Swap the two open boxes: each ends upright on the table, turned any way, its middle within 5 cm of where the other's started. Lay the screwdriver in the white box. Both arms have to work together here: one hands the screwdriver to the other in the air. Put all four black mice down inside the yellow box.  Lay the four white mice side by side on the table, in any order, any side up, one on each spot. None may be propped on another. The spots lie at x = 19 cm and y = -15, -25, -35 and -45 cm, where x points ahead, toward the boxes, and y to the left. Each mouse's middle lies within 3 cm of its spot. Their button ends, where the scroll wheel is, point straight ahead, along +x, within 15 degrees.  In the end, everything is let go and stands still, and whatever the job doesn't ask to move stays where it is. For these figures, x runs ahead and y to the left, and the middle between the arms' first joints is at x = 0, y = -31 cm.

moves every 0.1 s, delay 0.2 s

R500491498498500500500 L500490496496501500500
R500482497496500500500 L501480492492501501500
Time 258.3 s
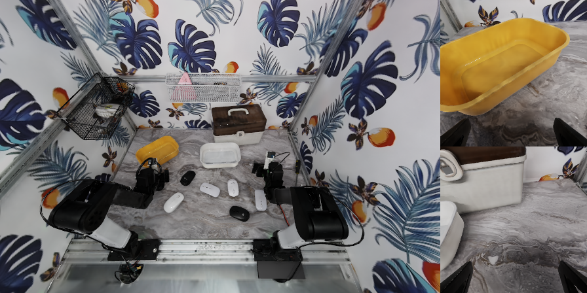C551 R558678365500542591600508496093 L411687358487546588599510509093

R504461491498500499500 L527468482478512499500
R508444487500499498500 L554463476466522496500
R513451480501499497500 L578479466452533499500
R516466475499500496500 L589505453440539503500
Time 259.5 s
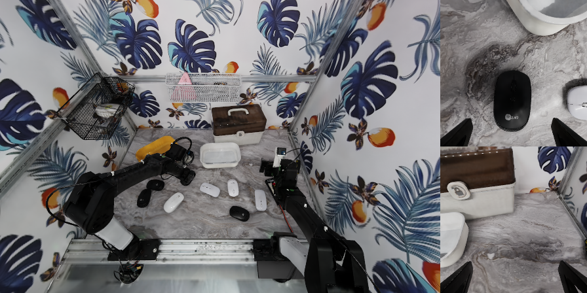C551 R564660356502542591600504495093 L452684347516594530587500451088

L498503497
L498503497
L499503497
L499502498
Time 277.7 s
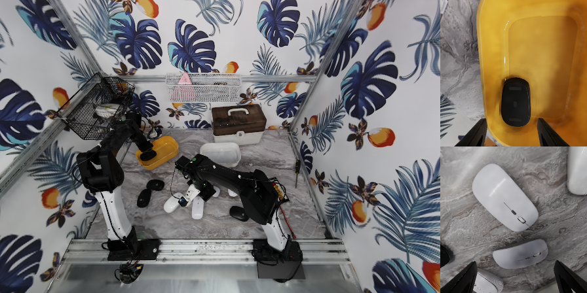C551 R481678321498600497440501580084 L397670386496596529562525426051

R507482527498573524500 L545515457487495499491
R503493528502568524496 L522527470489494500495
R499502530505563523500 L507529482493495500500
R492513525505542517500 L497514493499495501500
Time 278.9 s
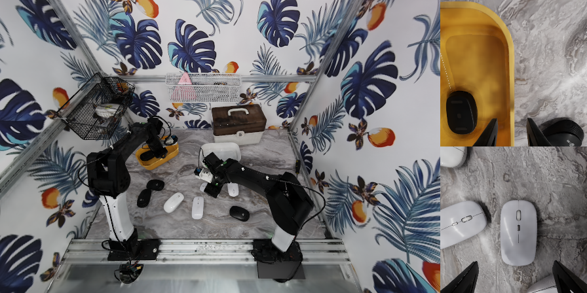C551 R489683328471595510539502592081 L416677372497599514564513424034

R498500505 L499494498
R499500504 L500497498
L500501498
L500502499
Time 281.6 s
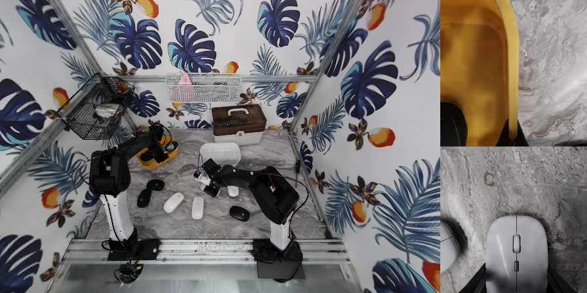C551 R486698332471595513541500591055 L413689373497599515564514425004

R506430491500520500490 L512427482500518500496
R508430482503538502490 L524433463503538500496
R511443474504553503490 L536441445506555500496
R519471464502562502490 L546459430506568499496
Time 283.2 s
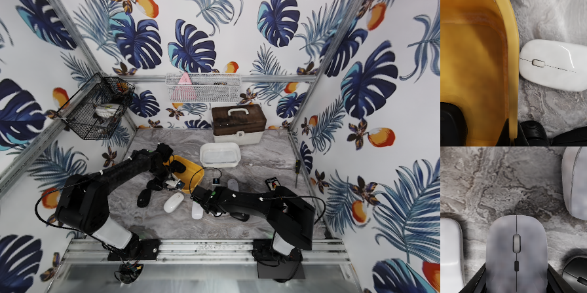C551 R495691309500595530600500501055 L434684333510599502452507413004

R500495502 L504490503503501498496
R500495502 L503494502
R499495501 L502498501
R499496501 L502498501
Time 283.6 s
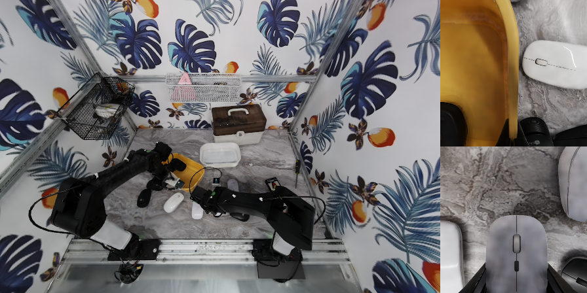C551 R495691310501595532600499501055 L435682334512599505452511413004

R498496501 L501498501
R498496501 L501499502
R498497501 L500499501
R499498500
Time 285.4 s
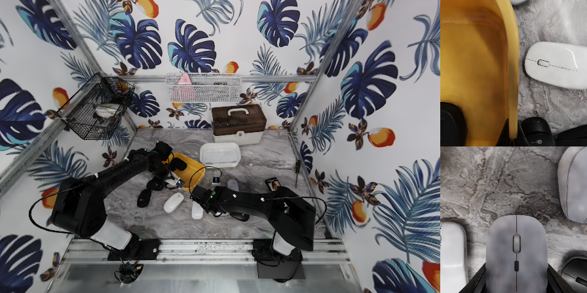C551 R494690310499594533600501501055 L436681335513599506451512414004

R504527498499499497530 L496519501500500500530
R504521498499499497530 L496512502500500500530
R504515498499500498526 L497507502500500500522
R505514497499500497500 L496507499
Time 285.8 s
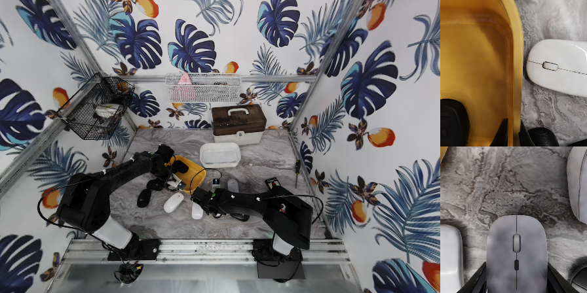C551 R494694311498594534600502501082 L437687337513599507449513415033

R508499495498498495500 L492493493496499501500
R511485493497497494500 L490479488495498501500
R521465488495481494500 L506460495496492500500
R530449484493465496500 L523445504498486499500
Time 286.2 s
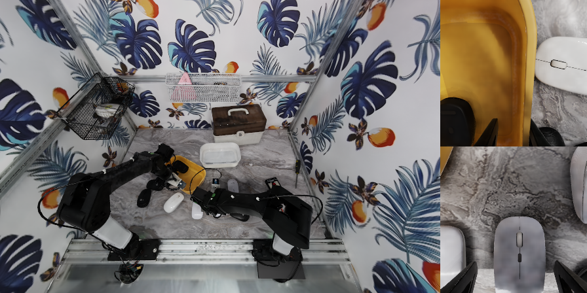C551 R494693310499594533600501501083 L436686337513599507449512415033

R544455479491448495500 L547449516500478497500
R556473474490437492500 L562463519499473497500
R562497467489429486500 L566486520495469499500
R560506464488425485500 L564498523494466500500
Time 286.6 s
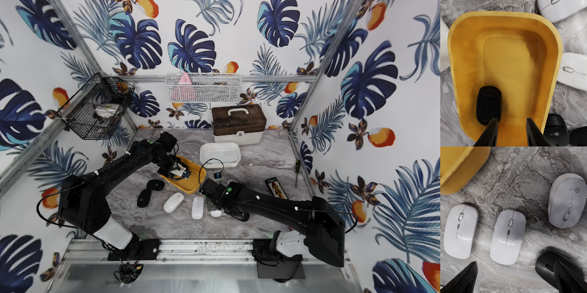C551 R501675309486594531595504530083 L447669343517598514458520411033

R550517468490430487505 L562499527496465501500
R542526471491436489505 L563496531499464501500
R525538475491455492500 L556506530499468502500
R510542481492472496500 L548519528499471504500
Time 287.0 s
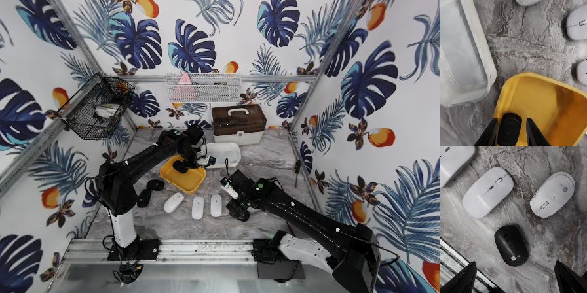C551 R521672305484597518562496579086 L473666352518597515482518403033

R500531488494485499500 L522533516496479506500
R495520494496492502500 L503539509495486508500
R493510497497496503500 L490528501496492507500
R495509496497498502500 L491514502499495505500
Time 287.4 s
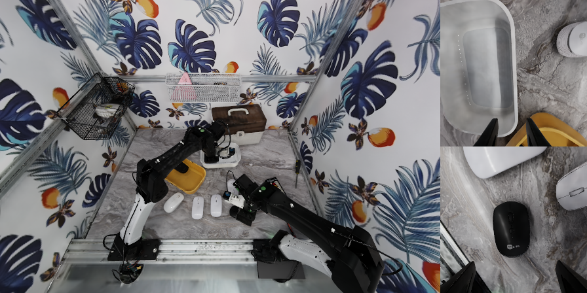C551 R527681300488599508538497593087 L491671361515597519503518402033

R497509494496498502500 L492507502500496504500
R498510493495498501500 L493506503500496504500
R498509494496499501500 L493506503500496504500
R499506496497499501500 L493506503501497503500
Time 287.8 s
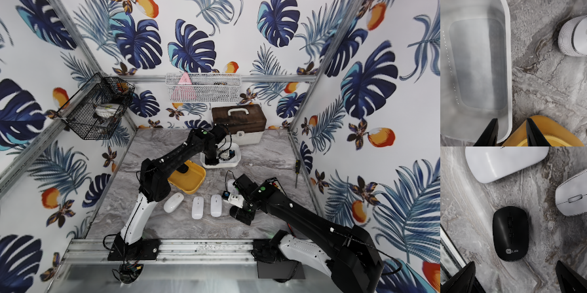C551 R526682300486599508535498593087 L491675361512598516505516401033

R499502498 L494505502501497503500
L496505502
L498502502
hold
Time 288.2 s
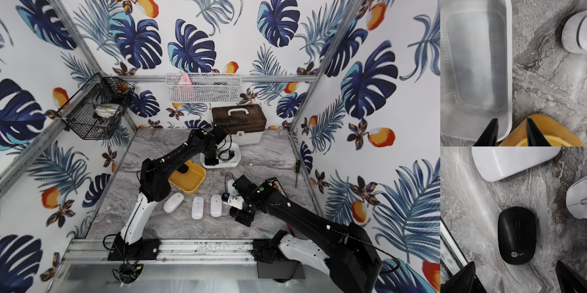C551 R525684299485599505534500594087 L489676361509598517507516402033

hold
hold
hold
R498508503501499500500 L501512502498502501500
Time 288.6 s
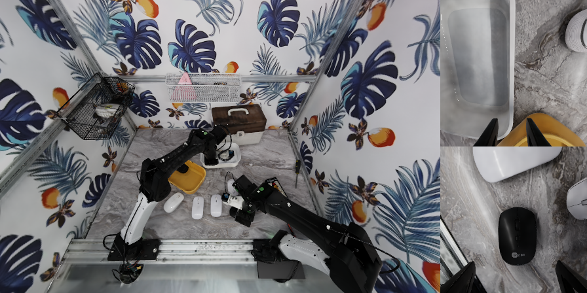C551 R525684299484599505534501594087 L489676361508598517508517402033

R496517507501497500500 L501523503497503502500
R495527507501497500500 L502535505496503502500
R494531508 L502538507497504501500
R494527507502499502500 L502534506498503500500
R493521507503499502500 L502530505499503500500
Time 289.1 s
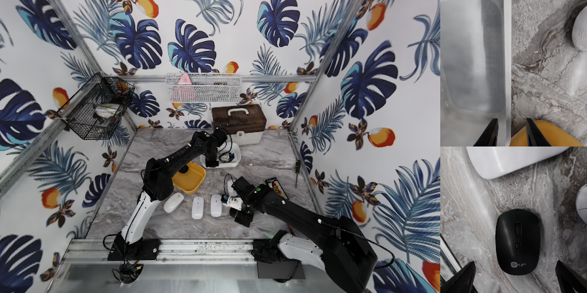C551 R525690299486599503532502595087 L489683362506599514507514401033

R493512507503499502500 L503518504
R494507506502500502500 L502509502500503499500
R496505505 L502502501
R498505503
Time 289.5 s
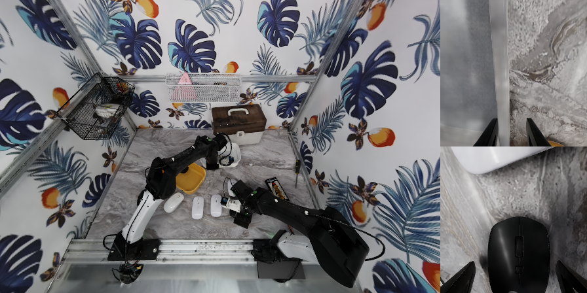C551 R524697300486599503532501595087 L489692363505599513506513401033

R499504501500500500460
R499503500500500500460
R499502500500500500460 L500500499499502499466
R500502500500500500460 L500501499499501499466
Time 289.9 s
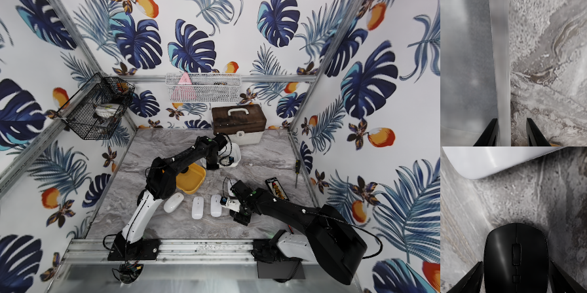C551 R524698301485599504532501595061 L489692363505599513505513401033

R500502500500500500460 L500501499499501499486
R500502500500500500460
hold
hold
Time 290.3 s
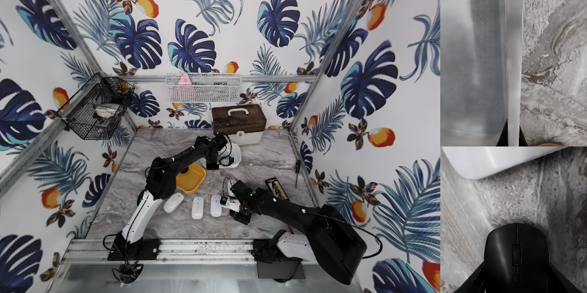C551 R524698301485599504532501595061 L489692363505599513504513401003

L503487492500499498497
L506473486501499497497
L511448475503499495497
L516422468506498493497
L512398466509496491497
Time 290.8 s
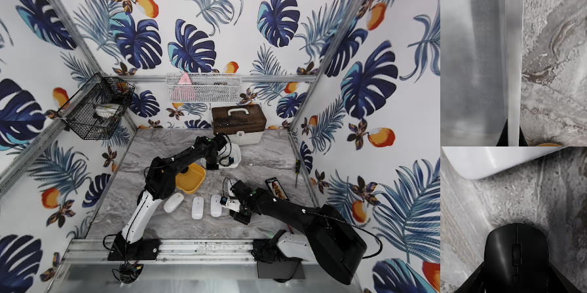C551 R524698301485599504532501595061 L489692362505599512504512401003

L505385469512494488497
R502487498499500499490 L472398483511489491497
R504472495498500498490 L445418496508484494497
R495447504500501498490 L420450508504480498497
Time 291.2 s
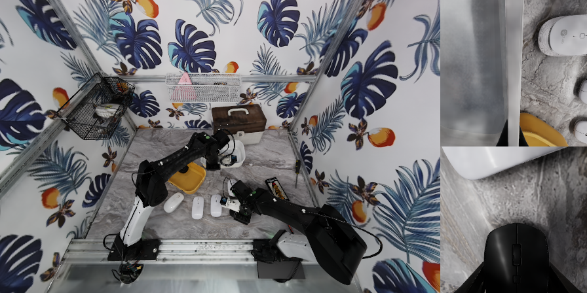C551 R524698301485599504532501595061 L492670352511598516505516401003

R483426515503503499490 L409474516501479501497
R463430533507505499490 L409486518500480502497
R453446540507507497490 L415486518500482502497
R447472545506509494490 L420482518502484501497
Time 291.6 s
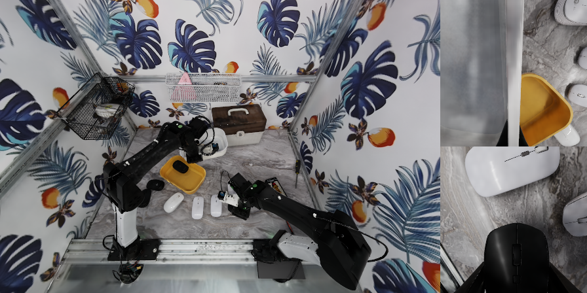C551 R517679307482598509532497595061 L463658355507598518528515405003

R444484549508511494490 L420480518502486501497
R442486553510512495490 L419483517503486501497
R440484556512512496490 L418486518503487501497
R439484558512511496490 L424502518503488501497
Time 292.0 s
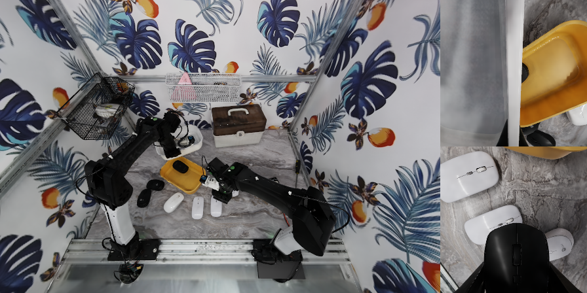C551 R497674321488598514536491593061 L435659362502599514546512412003

R440486556512511495490 L431518519503489501497
R443492554510510494490 L452540516503493501497
R446496551509509493490 L469554515503496501497
R463507538506508492490 L487550513504499501497
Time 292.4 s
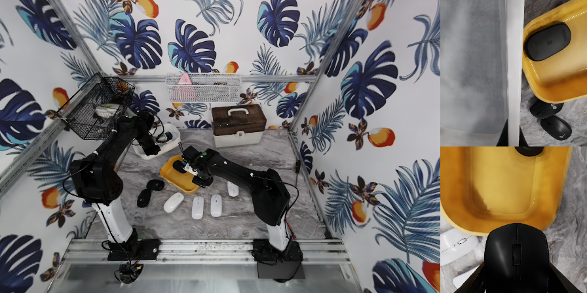C551 R476672338490597524542482589061 L411663365499599513559511420003

R480515525503506492490 L498539514505501501497
R500512507500505492490 L501515517507501501497
R506503501500503493490 L501499518508501501497
R506494500502503496490 L502492515507500501497
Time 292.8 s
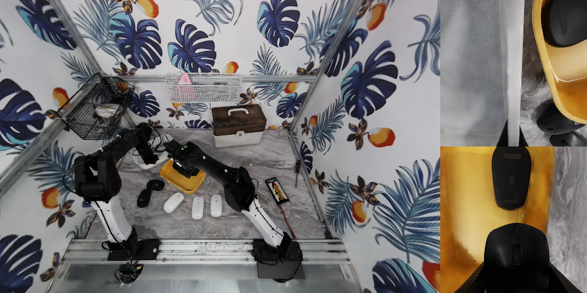C551 R460678351496596529546476586061 L405683363499600508561507421003

R503489502503502498490 L502492511506500501497
R502491502503502499490 L502492509505500501497
R501492502503502499490 L502492508504500501497
R500494501502502499490 L501493506503500501497
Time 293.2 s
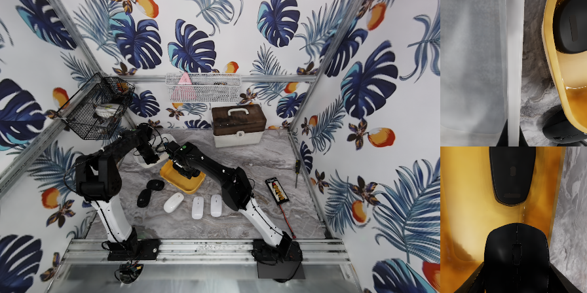C551 R462678351499596528546475585061 L405683365499599511561510421003

R500496501 L501493505
L501493505
R502503499 L501493504
R501504499 L500494504
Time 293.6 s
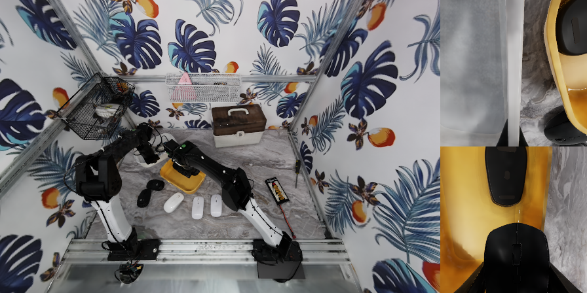C551 R461676351499595531547473584061 L405682366499599512561510421003

R500503500 L499496502
R500503500 L499496501
L499497500
L499498500
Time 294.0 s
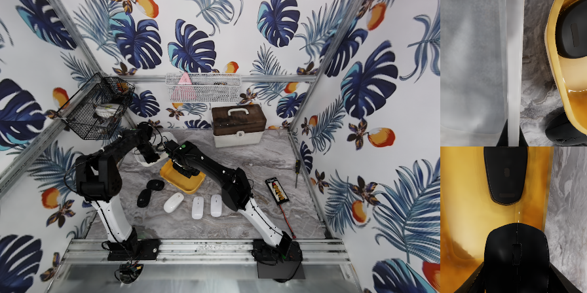C551 R462677351500595530547473584061 L406682367498599513561511421003

L500498500
L500498500
L500498500
L500498500
L500498500
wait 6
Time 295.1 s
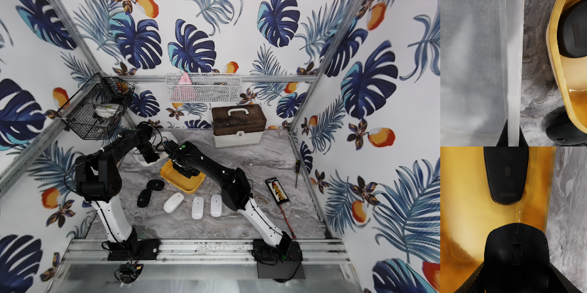C551 R462677351501595530547473584061 L405681367498599514561512422003

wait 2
R501510499501500501490 L500510501501501500497
R502520499502501502490 L500520502
R503530500502501502490 L500529501
R498527506504501505490 L500535498
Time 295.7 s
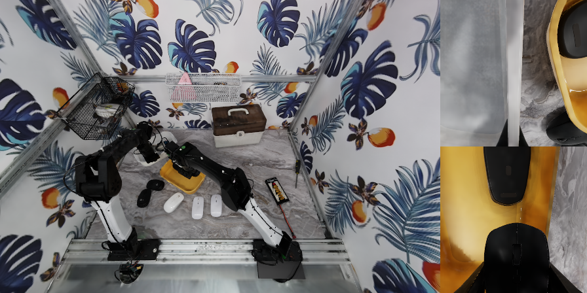C551 R464683350503596528546474585060 L405682368498599515561514422003

R493515511505501507490 L500529497498502500531
R494508512505501507490 L500523497498502500531
R493496511505501506514 L500519497497502500522
R495493508504501505507 L500519493495501500500
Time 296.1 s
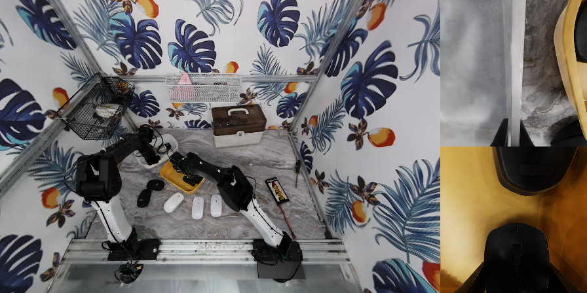C551 R465695348505596527546474585061 L405686368498598517561515422022

R497493507503501503506 L501505486493501500500
R500493505 L502490481492500499500
R499478502 L500472464492489497510
R498465500502501502500 L497456449495478495510
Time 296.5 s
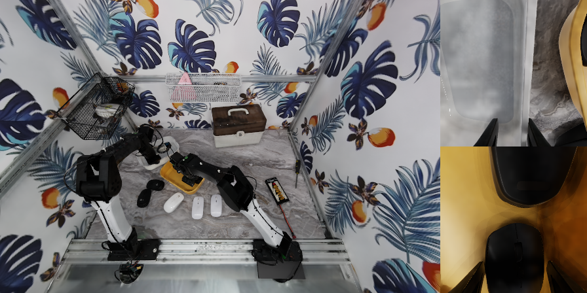C551 R463696350501596530547473584068 L405685368498598517561515422033

R491437501504502505500 L493464426496463493522
R486415503507503508500 L488485409494453490517
R513417503507510510500 L484510399491446487525
R545434499504516510500 L482521401492442486517
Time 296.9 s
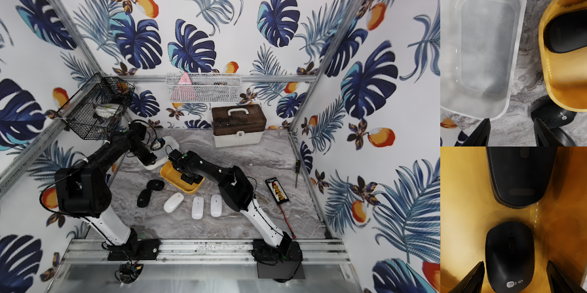C551 R461684352497595532549473583068 L405668352498597523579516441059

R579465496499522506500 L485530415495446487521
R587481505499525507500 L488536426498451488513
R585493510500526508500 L494543455497468491507
R580498508501525509500 L498547478495482494500
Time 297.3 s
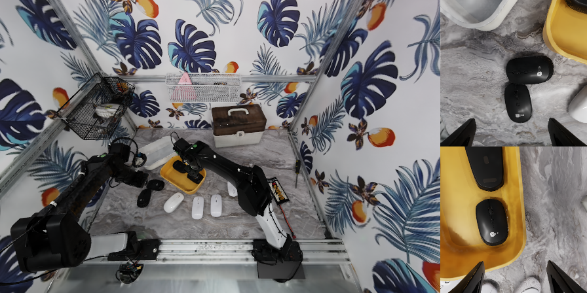C551 R480668350498594535564475573068 L399672323497598520599505491087

R576498506502523510500 L501536496496493496500
R575495506503523510500 L501525500497496497500
R575494507503522510500 L502516498497498497500
R576495508503523510500 L502514496496499498500
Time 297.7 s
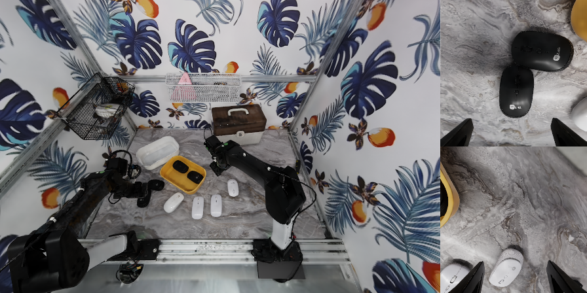C551 R506670350502594533580479556068 L398680318497598519600502505088

R577497507503522509495 L502515493495499498500
R577498505503521508495 L502515492494499498500
R577498505503520508500 L502514492494500498500
R577498506504520508500 L502509494496500498500
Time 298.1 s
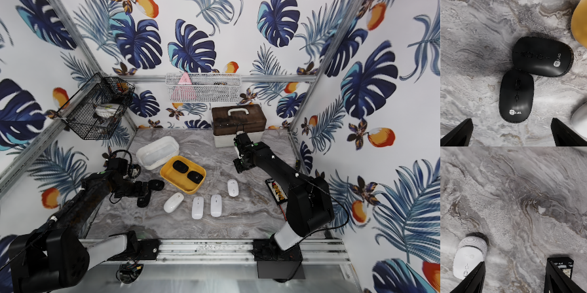C551 R538670352505594533595485527063 L399681319497598519600501506088

R577499506504519507500 L501504497
R576499506504518507500
R577499506505518506500
R577499506505518506500
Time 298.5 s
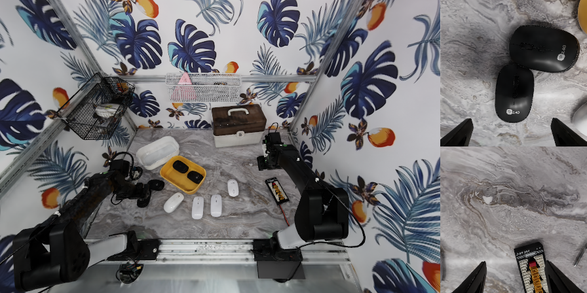C551 R566670353509594533600491500063 L399684317499599516600500506088

R578502508505518506500
R579504512505518505500
R571512517506515504500
R563519519507513503500
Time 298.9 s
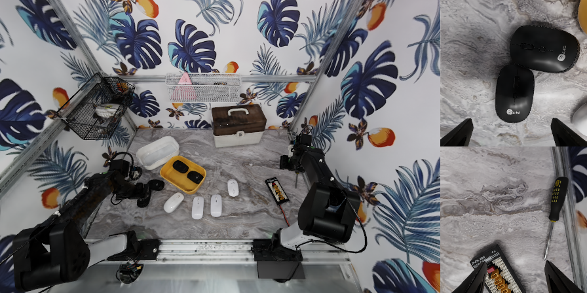C551 R594672352513594533596496473063 L399684317499599516600500507088

R538527518505506502500
R518529518504501502500
R504517517504498501500
R500509512504498500500
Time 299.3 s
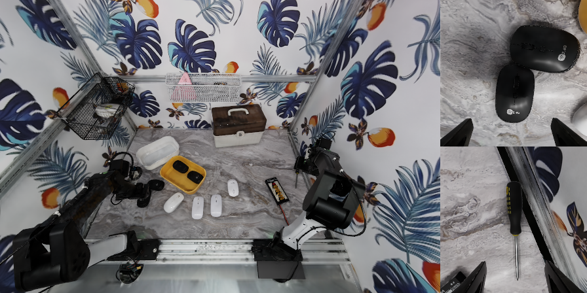C551 R610680354515593533592499461063 L399684317499599516600500507088

R499505508
R498505505
R498504505
R497504504
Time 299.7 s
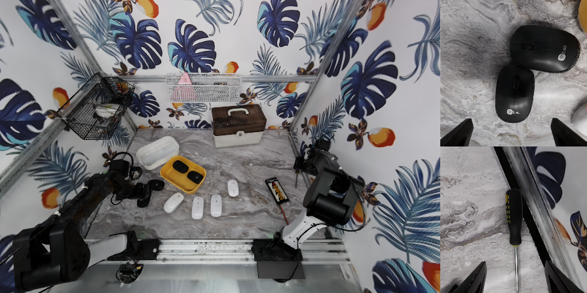C551 R611681356515592536592500461063 L399684317499599516600500507088

R497504503
R498505502
R498504501
R499503499
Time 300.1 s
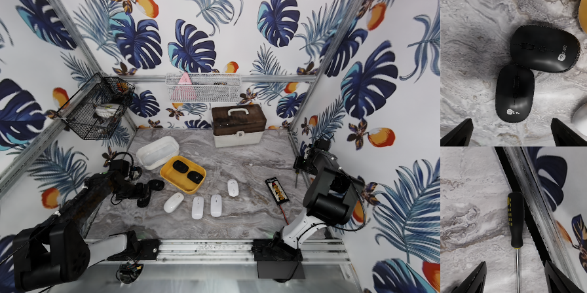C551 R610682357515592537592501462063 L399684317499599516600500507088

hold
hold
hold
hold
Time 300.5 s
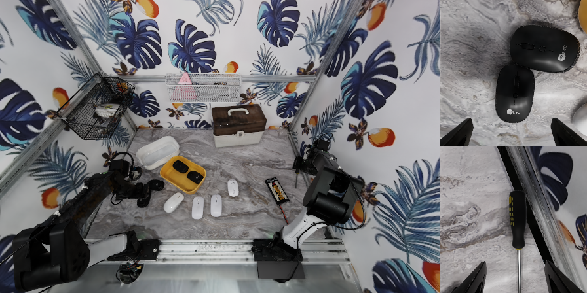C551 R610683357514592536593501462063 L399684317499599516600500506088

R502505502500499500500 L500508504501504500500
R503510504500497500500 L501516508501508501500
R503516506500496500500 L501526510501509500500
R504519506500496500500 L501530511502507500500
R505520506 L501526511503505500500
R505519506501498499500 L501520511504503501500
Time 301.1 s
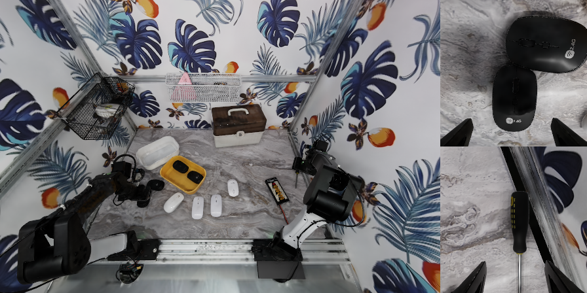C551 R610687358512592536594501466063 L399691317500599513600499500088

R505518506 L500511512505502501500
R505518506 L500506510504501501500
R505517505 L500504508503501500500
R505517505 L501504506
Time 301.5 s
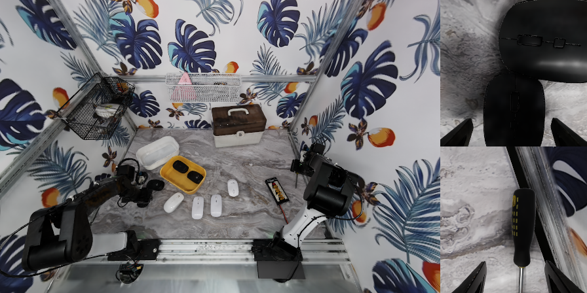C551 R611693360512593536595501467063 L399697318500599514600500499088

R504511503 L501504504501501500460
R504505502 L502503503501501500460
R503501502 L502501503501501500460
R503500501 L501501503501500500460
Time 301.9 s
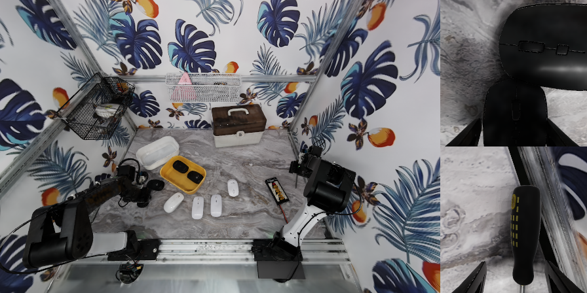C551 R611697360512592536595501468063 L399698319500599515600500498065

R502500500500500501460 L501501503501500500460
R502501499500500501460 L501501503501500500460
R502501499500500501460 L501488499499500500490
R501501500499500500475 L501475496498499500490
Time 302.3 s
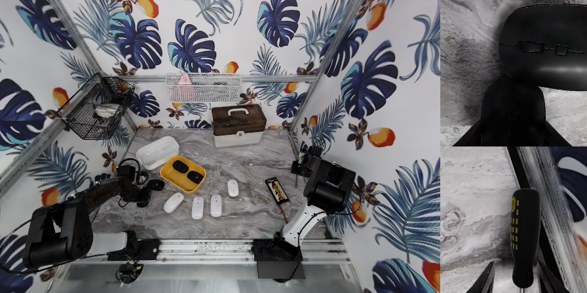C551 R611697361512592537595501468035 L399698319500599515600500498060

R501501500499500500477 L508450498498492501490
R501501500499500500477 L514429504500486502490
R501501500499500500477 L534430513502474505490
L550444513500462506490
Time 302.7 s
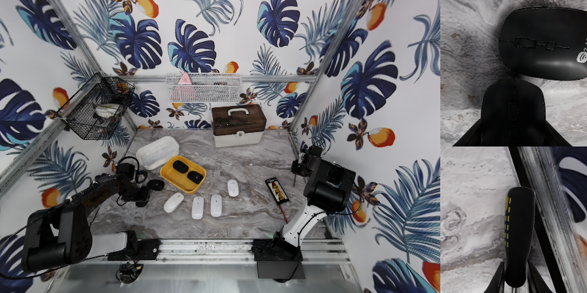C551 R611697361512592537595501468023 L401691319500599514600500500060

L563468509495452507490
L563482510494445508490
R500501498 L560489513494440510490
R500501498 L560489515496439512490
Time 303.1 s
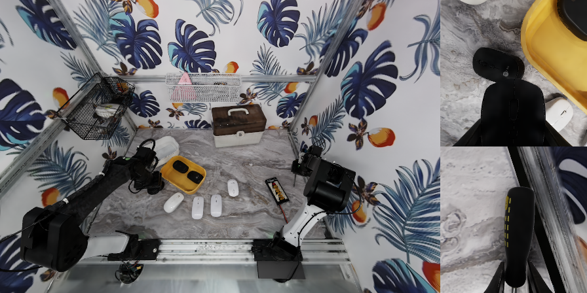C551 R611697361512592537595501468023 L425674328492599513596504527060

R500501498 L558491515496442512490
R500501498 L555493513495446512490
R500501498 L536501505494458512490
R500500498 L521508498493469512490
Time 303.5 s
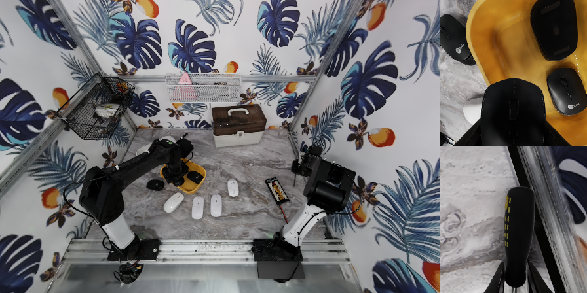C551 R611697361512592537595501468023 L450675339482598502572512569060

R500501498 L502505488492480510490
R500501498 L494498487494487508490
R500501498 L492492488496493506490
R500501498 L493489490497496505490
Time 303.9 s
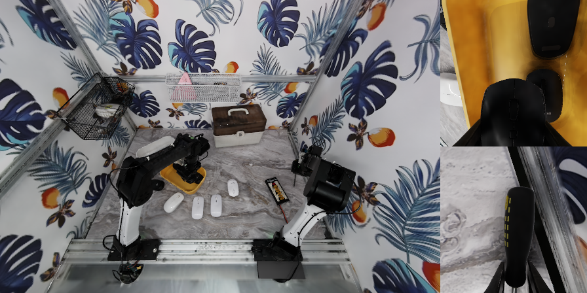C551 R611697361512592537595501468023 L457679341477597493554518582060

R500501498 L494490492498497504490
R500501498 L494491492498498504490
L494493492498499504490
L495494494498499503490
